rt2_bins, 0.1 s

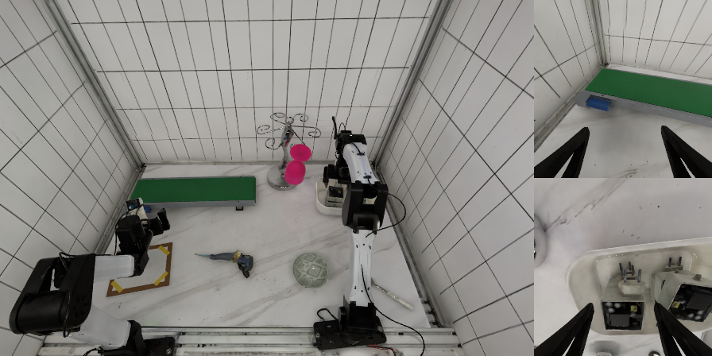R 486 -388 97, 9 -3 -100, -28 -96 0, 78. L 408 325 111, 93 13 -35, 16 -98 7, 94. Camera -135 -68 860, 67 -4 -74, -9 -100 -2

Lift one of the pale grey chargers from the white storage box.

0 128 128 125 128 130 128 45 128 128 128 128 128 128 0
